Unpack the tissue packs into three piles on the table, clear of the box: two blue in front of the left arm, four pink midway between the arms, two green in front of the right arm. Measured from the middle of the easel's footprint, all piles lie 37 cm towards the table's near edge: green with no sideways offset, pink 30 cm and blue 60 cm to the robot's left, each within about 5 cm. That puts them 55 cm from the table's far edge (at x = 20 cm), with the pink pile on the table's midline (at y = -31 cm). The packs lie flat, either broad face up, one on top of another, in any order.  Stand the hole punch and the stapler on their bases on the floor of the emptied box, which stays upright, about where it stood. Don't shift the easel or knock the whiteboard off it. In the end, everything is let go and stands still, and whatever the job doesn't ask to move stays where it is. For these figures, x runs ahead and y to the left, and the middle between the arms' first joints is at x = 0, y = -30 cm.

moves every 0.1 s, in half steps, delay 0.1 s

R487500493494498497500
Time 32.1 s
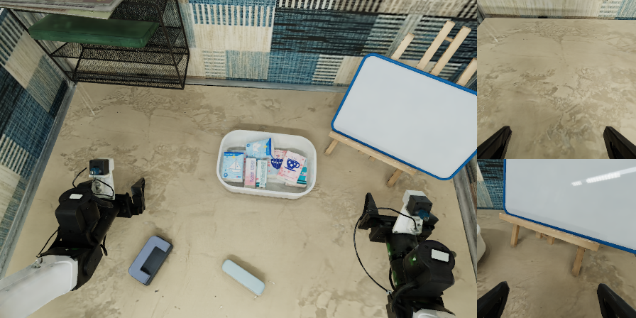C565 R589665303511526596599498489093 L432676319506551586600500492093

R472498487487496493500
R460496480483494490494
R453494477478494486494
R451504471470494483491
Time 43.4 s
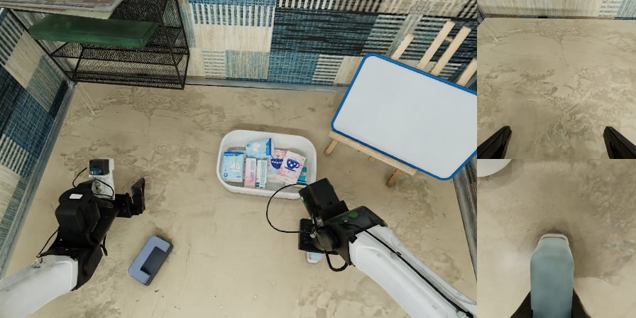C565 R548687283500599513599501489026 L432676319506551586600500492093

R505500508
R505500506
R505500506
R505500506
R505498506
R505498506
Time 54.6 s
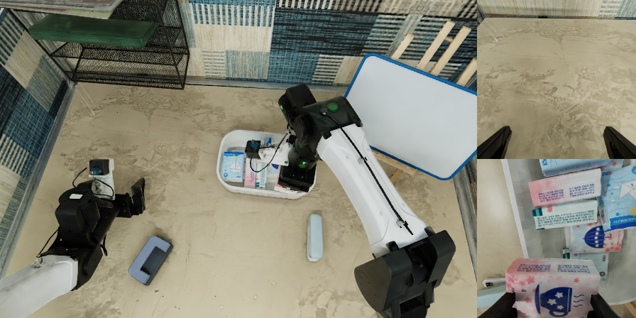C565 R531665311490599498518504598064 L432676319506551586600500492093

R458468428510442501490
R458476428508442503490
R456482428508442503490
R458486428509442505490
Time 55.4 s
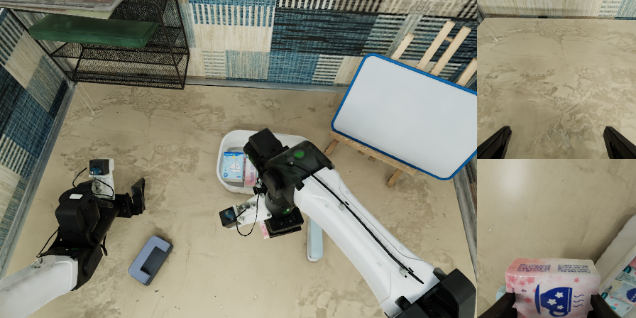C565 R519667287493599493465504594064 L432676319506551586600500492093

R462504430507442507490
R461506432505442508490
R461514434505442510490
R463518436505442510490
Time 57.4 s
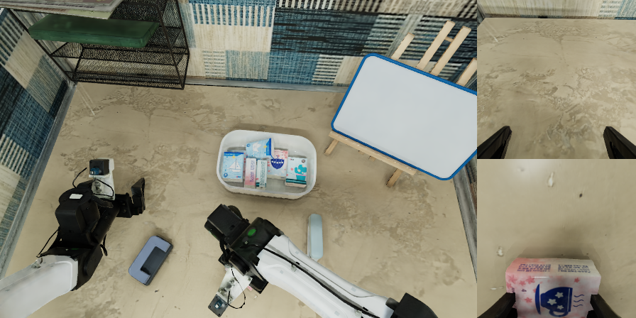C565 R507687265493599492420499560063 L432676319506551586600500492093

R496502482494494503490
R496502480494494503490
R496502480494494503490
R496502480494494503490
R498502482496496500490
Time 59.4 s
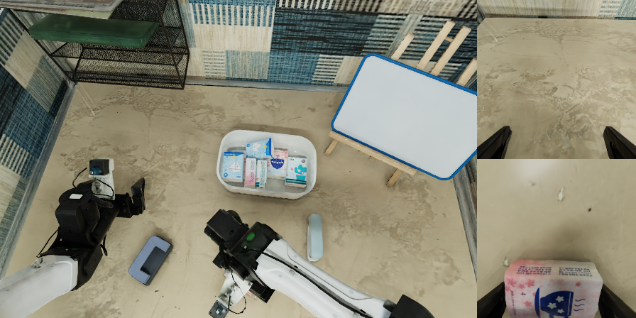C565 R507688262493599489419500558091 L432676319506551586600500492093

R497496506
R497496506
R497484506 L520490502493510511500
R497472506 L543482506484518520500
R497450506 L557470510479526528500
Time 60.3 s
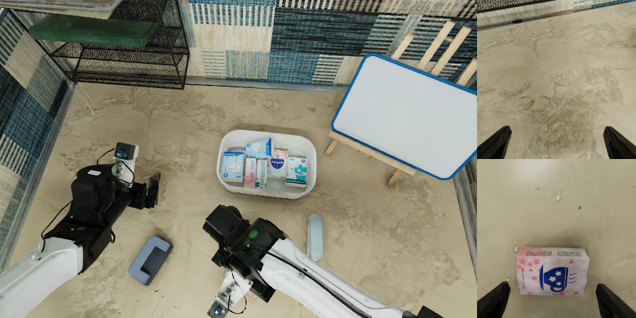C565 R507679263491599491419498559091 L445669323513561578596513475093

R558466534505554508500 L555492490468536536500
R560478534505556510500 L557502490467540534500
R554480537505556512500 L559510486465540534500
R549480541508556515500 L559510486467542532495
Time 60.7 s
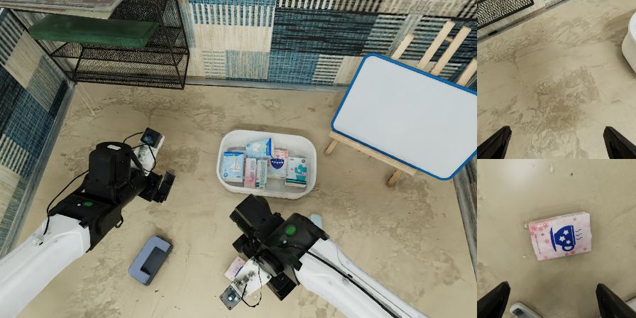C565 R518673267485599497438493578091 L456664325517572567585523453093

R545478546508556517500 L561504488469544529495
R545480546506554519500 L563502487471546527500
R543480548506554521500 L565502485470548525500
R543480548504554522500 L567506483470550521500
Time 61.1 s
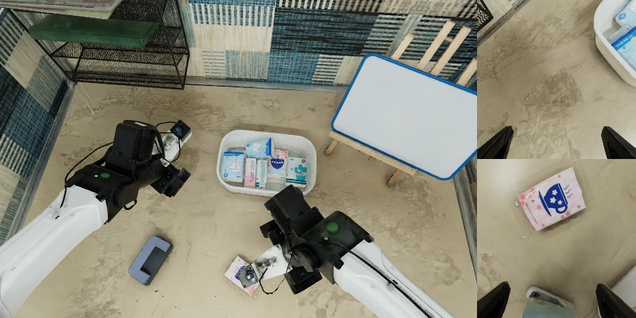C565 R528669272479598505461488591091 L467662327520581555571527435089

R543480546505554524500 L567508483470552519500
R543480546505552524500 L566510481470552517500
R543482546505552526500 L566510479471552515500
R543480548503550526500 L566512477471552513500
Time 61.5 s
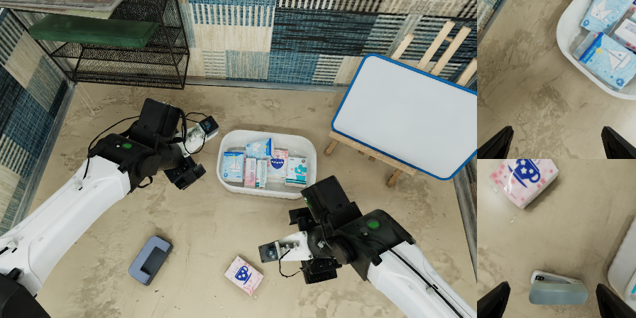C565 R536667277474596510484485598091 L477661329524587543554526420089

R543480548503550528500 L564514475473550511500
R543480548501550530500 L560518476473550509500
R545480548501550530500 L555520472475548507500
R543478548501548530500 L553526472474548505500
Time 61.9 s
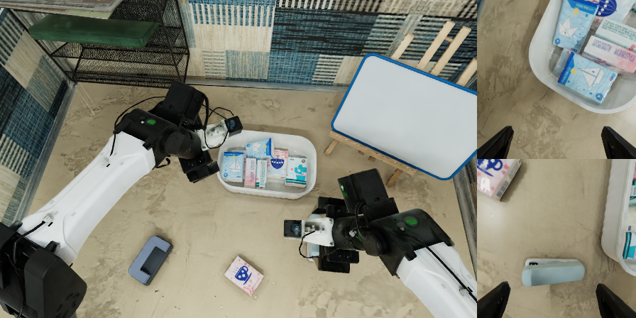C565 R546665283467593518514486598091 L488661331528591529531520407089

R543476548501548532500 L551530472476546503500
R526482535503534524500 L535526470478534502500
R524480534503530524500 L529526469480530502500
R522482534502528522500 L525522469482528500500
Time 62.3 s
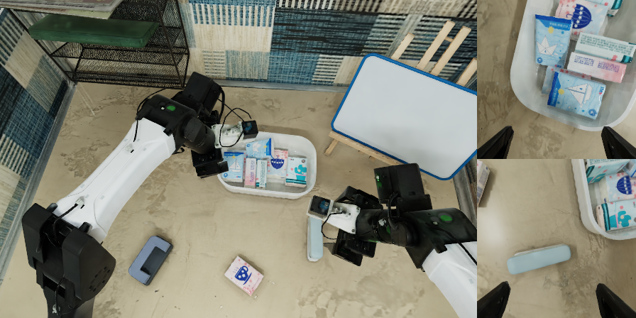C565 R553663287462589523535490593091 L495665330531593518514514402089

R524482536503528524500 L530520477484528500500
R520484534504522518500 L524520477486522499500
R514484533504520516500 L520520476484520500500
R511484531504518516500 L515518472484516500500
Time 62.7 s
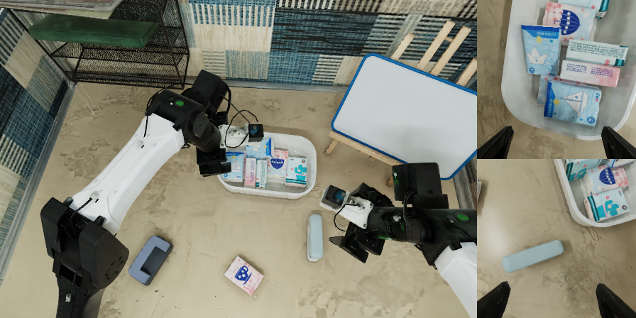C565 R557662288458587526545495589091 L498666331532594513505512401089

R512482533504518516500 L516516478486516497500
R516482535503518514500 L516516476486514499500
R514482537505516514500 L516516476488514499500
R514482537505516514500 L516516476488514499500
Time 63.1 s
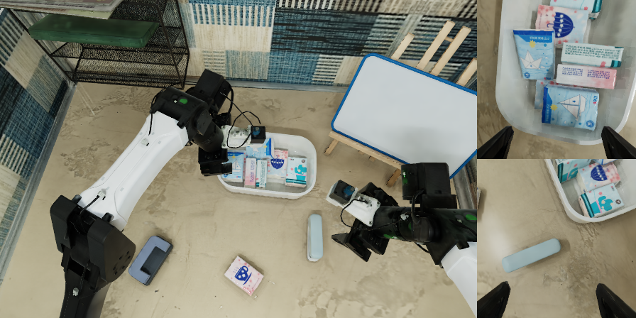C565 R559661289456585528552499586091 L499667331533594511501511401089

R514484537505514514500 L516516476488514497500
R510486535505510510500 L514514478488512497500
R504488534507508507500 L510514479488508499500
R501490530507506505500 L508512477488506499500
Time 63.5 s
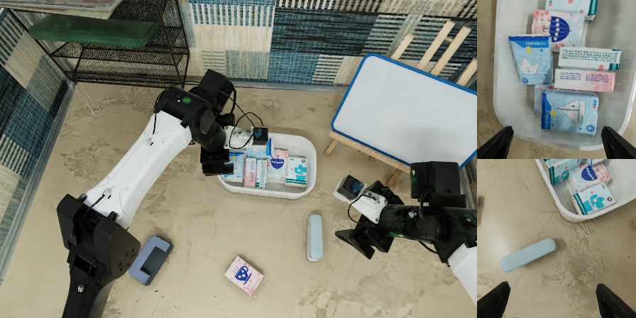C565 R560660290455584529555500584091 L500668331534594509498510401089

R501492528507506505500 L506510477488506499500
R501492528507504505500 L506510479490506499500
R501492528507504505500 L508510479490506499500
R503494524504504504500 L506510481492504499500
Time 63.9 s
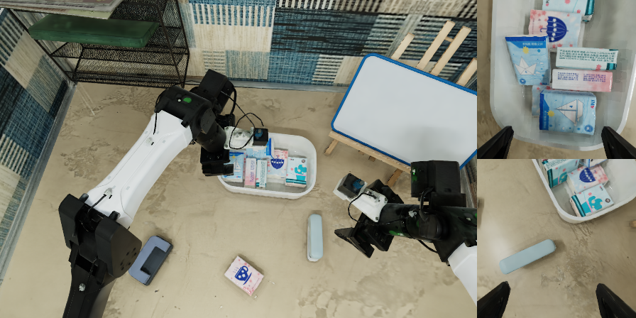C565 R560659291454584530556501583091 L501668330534594507496509400089

R502494518 L505508487494504499500
R501496510 L501504494
R500498504 L498502496
L498502500
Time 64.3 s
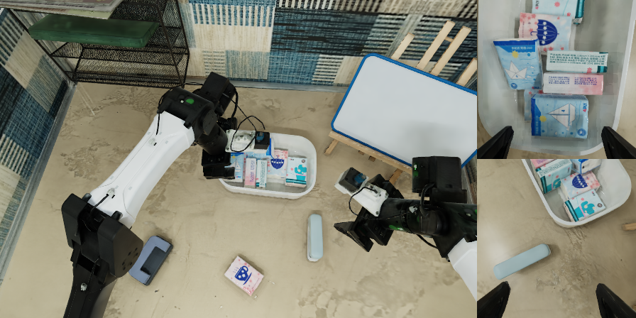C565 R560658294454582533557500582091 L502669328535594503494505400089

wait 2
L500510502
L504520500500498502500
L506530501
L508532503
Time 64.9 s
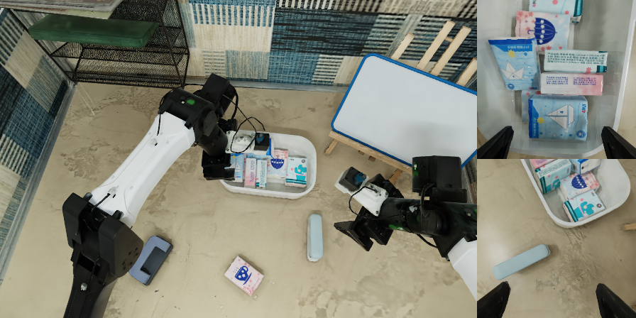C565 R560658294453582533557500582091 L501671327534594502494504400089

L511530507
L513532507
L511530509
L509526511
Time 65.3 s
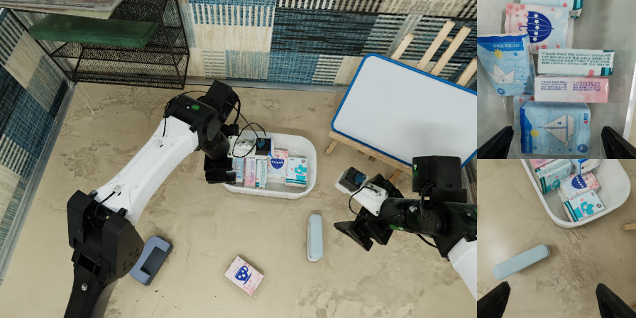C565 R560658294453582533557500582091 L503675327534594502493504400089

L507524513
L505526514
L505522512
L503522512
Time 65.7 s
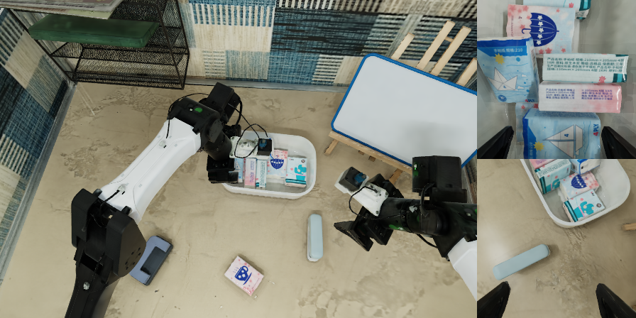C565 R560658294453582533557500582091 L504678329535594503493505400088

L503520512
L501518512
L499512508
L497508506
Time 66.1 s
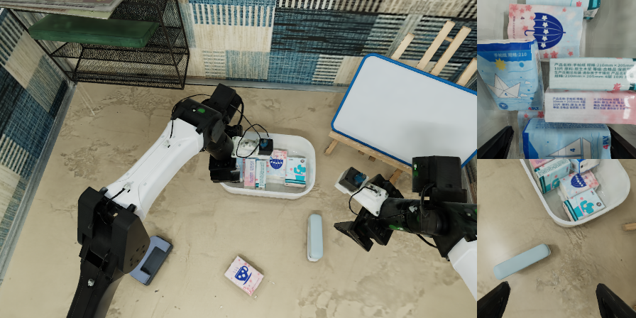C565 R560659294453582532557500582091 L505680330535594503493505400088

L496504504
L496504504
L496504502
L496502502
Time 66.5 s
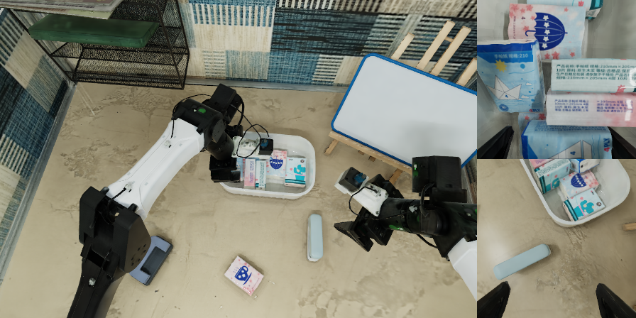C565 R560659294453582532557500582091 L505680330535594503494505400088

L496502502
L496502502
L496502502
L498502502
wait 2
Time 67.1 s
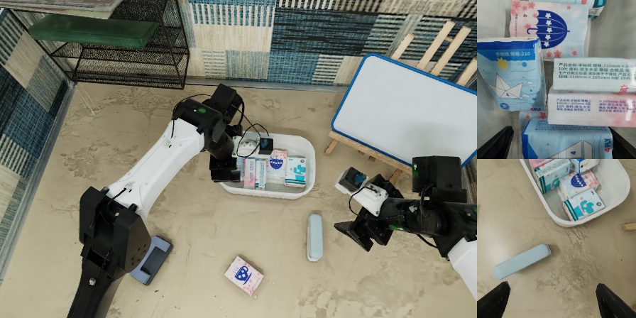C565 R560659294453582532557500582091 L505680330534594503495505400088

L498502500500500500460
L498502500500500500460
L500500500500500500460
L500500500500500500460
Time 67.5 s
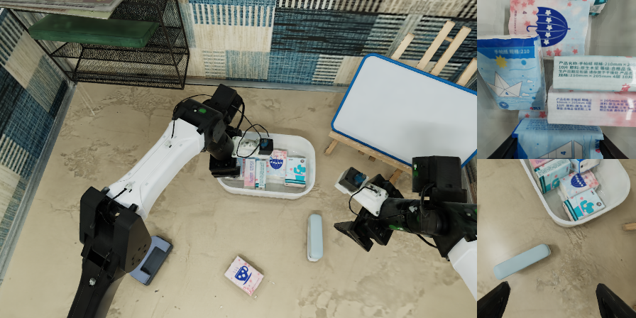C565 R560659294453582532557500582091 L504681330533594503495505400063

L500500500500500498460
L500500500500500498460
L504488498
L507478493
L515456488502500498490
L521436486504500496490
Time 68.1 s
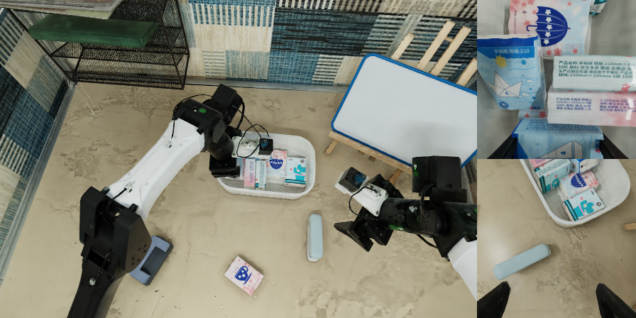C565 R560659294453582532557500582091 L504680330533594503495505400063

L520416484505500493490
L512404481505500493490
L482410480504498496490
L458412480506498495490
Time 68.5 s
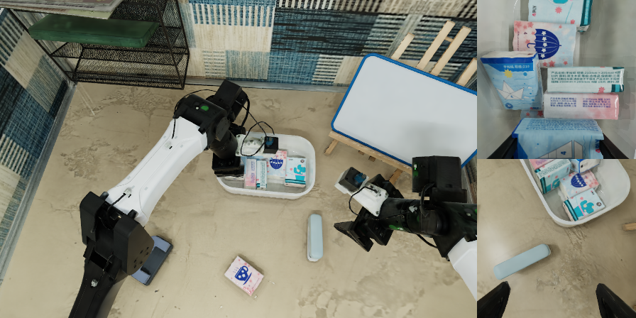C565 R560659294453582532557500582091 L506674328534594503494505400063

L437420474506498495490
L429422477507500493490
L426428484511500491490
L430436485513502489490
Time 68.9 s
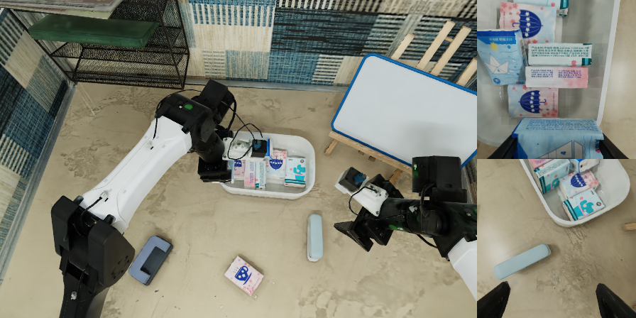C565 R560659294453582532557500582091 L495668322531595501497502400063

L435446477513506489490
L439448474513508487490
L441450472513508487490
L441452470513506487490
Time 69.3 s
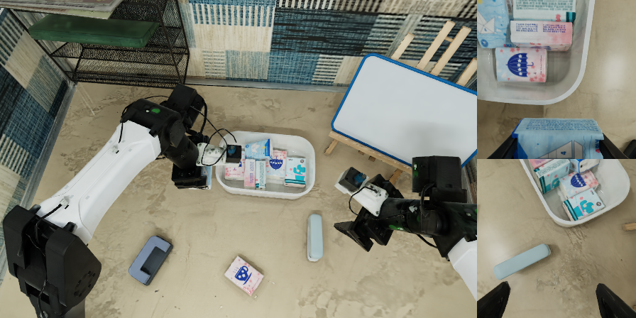C565 R560659294454582532557500582091 L483667317531595500497501400063

L440456468513506489490
L440460464513506489490
L440464464513506489490
L440468462513508489490
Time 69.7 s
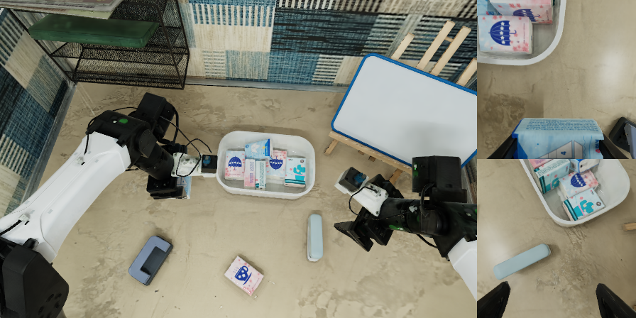C565 R560659294454582532557500582091 L471666310531595500497501400063

L442472462513508489490
L443476460513508489490
L445480457513508489490
L447482455511508489490
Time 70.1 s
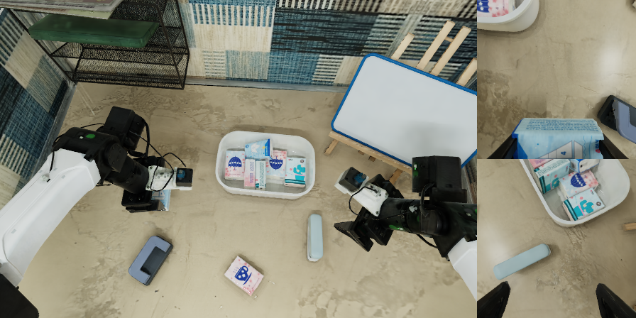C565 R560659294454582532557500582091 L459667303532595501497502400063

L447486455511508491490
L449488453511508491490
L451494451511508491490
L451496451511508491490
